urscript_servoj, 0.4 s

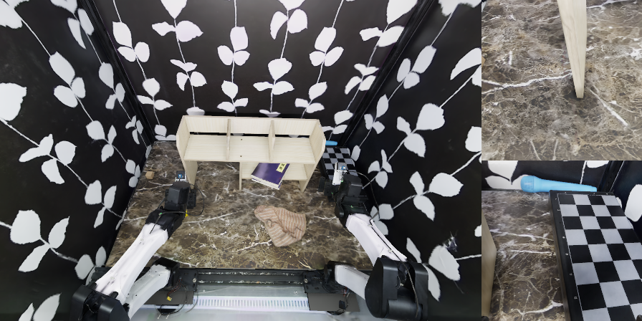R joints -6 67 35 5 6 -6, 367 -364 178, 87 -21 -45, -16 -98 14, 93. L joints -17 54 37 -23 -23 -6, 295 287 168, 77 18 -61, 10 -98 -17, 70. Camera -113 52 893, 63 -1 -78, 1 -100 2
servoj([-0.1016, 1.1701, 0.6179, 0.0829, 0.1026, -0.1091]) # right
rq_move(0) # right
servoj([-0.2952, 0.9403, 0.6380, -0.4098, -0.4015, -0.1085]) # left
rq_move(63) # left

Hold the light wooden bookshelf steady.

servoj([-0.1249, 1.0810, 0.5248, 0.1679, -0.0545, -0.5090]) # right
servoj([-0.3176, 0.8453, 0.5768, -0.2983, -0.4102, 0.2834]) # left
rq_move(64) # left
